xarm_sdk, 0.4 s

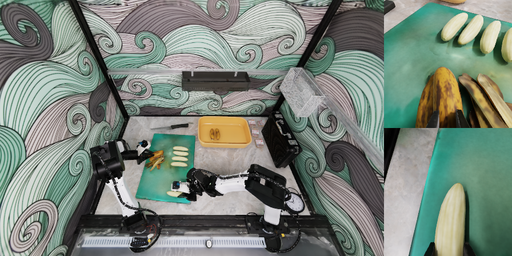R 141 124 29, -3 74 -68, 100 3 -1, 25. L 373 309 47, 33 -81 -48, -92 -39 2, 15. Camera -134 62 892, 65 0 -76, 0 -100 0
right.set_servo_cartesian([141.0, 124.1, 29.0, -179.3, -47.5, 91.3])
right.set_gripper_position(226)
left.set_servo_cartesian([373.2, 308.9, 46.9, 178.1, -61.0, -65.6])
left.set_gripper_position(134)

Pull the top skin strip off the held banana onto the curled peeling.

right.set_servo_cartesian([137.1, 127.0, 31.9, -179.0, -48.4, 91.6])
right.set_gripper_position(212)
left.set_servo_cartesian([371.9, 311.8, 41.7, 179.7, -59.8, -66.5])
left.set_gripper_position(113)
